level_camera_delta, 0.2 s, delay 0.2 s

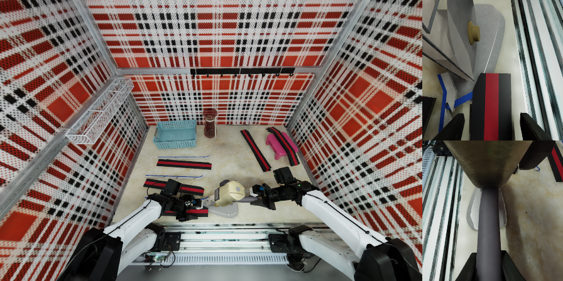R 194 691 201, -76 65 0, 3 3 100, 24. L -81 763 172, 70 71 -3, -2 -2 -100, 61. Camera 798, 0 77 64, 100 0 0

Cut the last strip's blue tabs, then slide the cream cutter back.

R497495504502499502476 L459477512498489505501
